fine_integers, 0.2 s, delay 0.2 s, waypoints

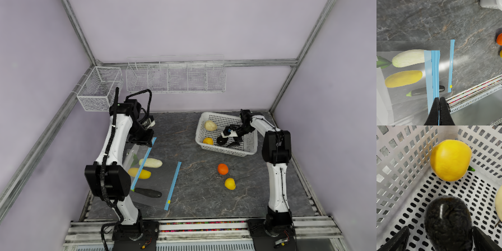R 464 -172 46, -2 67 -74, 95 25 19, 83. L 315 249 234, 3 -29 -96, -25 -93 27, 3. Camera -116 78 886, 64 -2 -77, -2 -100 0
46413,-17164,4623,-15038,-21031,-7822,8329,31536,24866,23373,28321,-3578,910,321

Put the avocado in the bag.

47281,-15511,3643,-15266,-21061,-8091,8422,31836,25642,22896,28360,-3650,929,0
